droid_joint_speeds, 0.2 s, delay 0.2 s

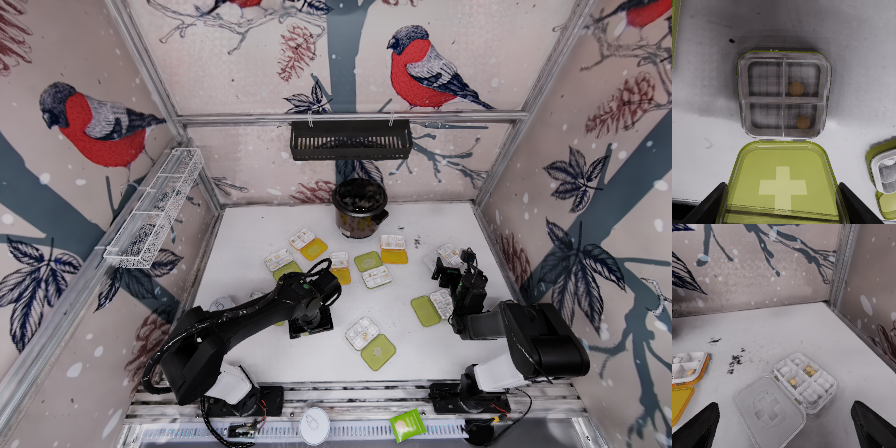R joints 0 87 13 60 11 3, 367 -336 107, 95 -18 -23, -19 -98 -1, 91. L joints -46 85 55 -59 2 -58, 168 125 68, 0 -3 -100, 21 -98 2, 71. Camera -118 50 887, 65 0 -76, -1 -100 -1

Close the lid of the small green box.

[0.00, 0.00, 0.00, 0.00, 0.00, 0.00, 0.00, 0.17, 0.22, 0.17, -0.17, 0.07, 0.12, 0.26]
